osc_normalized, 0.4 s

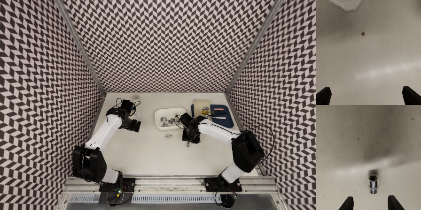R 245 -137 54, 3 2 -100, -26 -97 -3, 41. L 302 242 137, 24 -5 -97, -21 -98 -1, 89. Camera -111 55 882, 63 1 -78, 0 -100 -2

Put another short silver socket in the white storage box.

[0.001, -0.002, -0.005, -0.006, 0.001, 0.001, 0.07, 0.000, 0.000, 0.000, 0.000, 0.000, 0.000, -0.99]
